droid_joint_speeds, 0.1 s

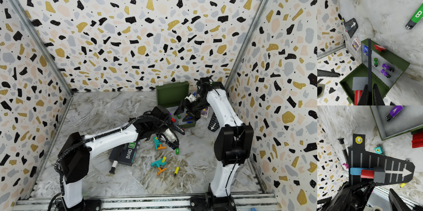R joints 4 109 104 -82 -40 18, 359 -176 222, 2 63 -77, -23 -75 -62, 57. L joints -53 113 91 -21 0 104, 328 -133 178, 45 -58 -68, -20 67 -71, 5. Camera -119 -55 884, 64 -2 -77, -3 -100 0

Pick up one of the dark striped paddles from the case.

[0.10, -0.11, -0.04, -0.14, -0.15, -0.39, 0.38, 0.01, -0.46, -0.35, -0.27, 0.27, -0.03, 1.00]
